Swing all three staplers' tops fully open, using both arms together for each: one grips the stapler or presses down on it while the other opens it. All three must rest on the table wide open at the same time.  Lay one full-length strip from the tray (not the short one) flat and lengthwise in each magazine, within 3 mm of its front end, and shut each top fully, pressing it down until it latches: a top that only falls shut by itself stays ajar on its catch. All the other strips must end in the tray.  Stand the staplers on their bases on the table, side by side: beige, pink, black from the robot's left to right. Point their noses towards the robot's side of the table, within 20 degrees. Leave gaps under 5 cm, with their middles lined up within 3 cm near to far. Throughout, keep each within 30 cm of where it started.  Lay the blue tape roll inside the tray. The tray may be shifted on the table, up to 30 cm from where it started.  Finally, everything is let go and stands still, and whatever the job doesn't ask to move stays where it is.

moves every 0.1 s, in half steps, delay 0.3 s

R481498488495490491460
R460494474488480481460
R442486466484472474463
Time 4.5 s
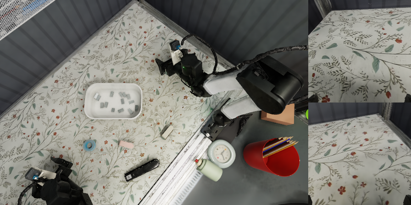C575 R515667353446534577583505556094 L394675228416540536545516588096

R430474464486468472484
R434486460482466468491
R443502455479466462500
R446504452478466461500
R445500450478466461500
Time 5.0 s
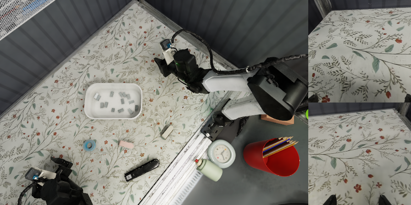C575 R505664348441546566574500567041 L394675228416540536545516588096

R445504450478466461500
R448510448477466459500
R452512446477464459500
R453508445477464459500
R453504445478464461500
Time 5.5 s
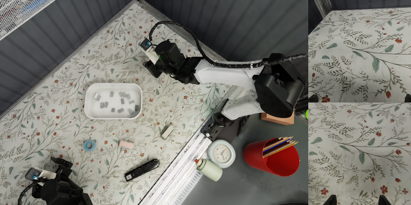C575 R492662340440565547558495581041 L394675228416540536545516588096

R455502444478464461500
R458502444477464459500
R459502443477464459500
R462502443477464459500
R466504439475464458500
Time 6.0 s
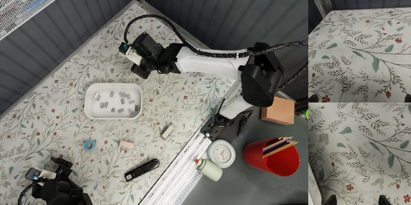C575 R479661333448581526539495592041 L394675228416540536545516588096

R472504439475464458500
R479504441477466462500
R496506447479472465500
R504506451482476468500
R505504458483480472500
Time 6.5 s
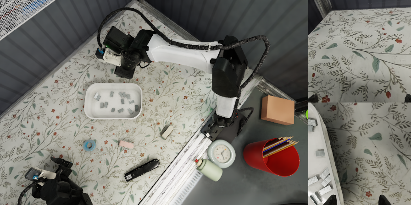C575 R467659327460591509521500598041 L394675228416540536545516588096

R503502462486482475500
R506502465486484478500
R510502467487484479500
R514504471490488482500
R511504471490488482500
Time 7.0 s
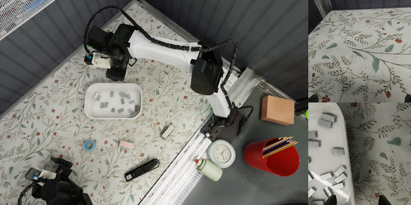C575 R461659322471596498509505599041 L394675228416540536545516588096

R509502471490488482500
R504502472488488484500
R511504474489490485500
R518506475491492487500
R521504478492494488500
